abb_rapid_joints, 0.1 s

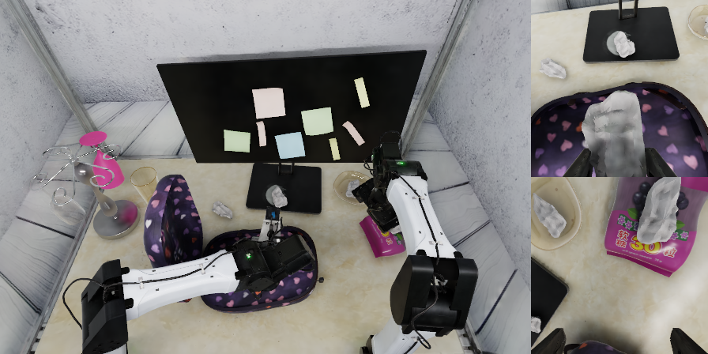R joints -4 95 88 -68 2 56, 356 -345 174, 26 -7 -96, -86 -48 -19, 82. L joints -68 108 90 -47 -42 -51, 272 -63 170, 75 -5 -66, -11 -99 -5, 40. Camera -119 -67 888, 65 1 -76, -1 -100 -3
T_ROB_R: MoveAbsJ [-4.5,95.0,87.9,-67.8,2.4,55.9], vmax, fine, tool0;
T_ROB_R: g_MoveTo 81.8;
T_ROB_L: MoveAbsJ [-68.1,107.8,89.9,-46.5,-42.2,-50.9], vmax, fine, tool0;
T_ROB_L: g_MoveTo 39.7;

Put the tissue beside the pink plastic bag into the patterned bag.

T_ROB_R: MoveAbsJ [-9.5,102.9,90.1,-66.2,12.2,53.1], vmax, fine, tool0;
T_ROB_R: g_MoveTo 82.1;
T_ROB_L: MoveAbsJ [-68.0,116.0,85.3,-33.8,-37.6,-48.2], vmax, fine, tool0;
T_ROB_L: g_MoveTo 37.1;
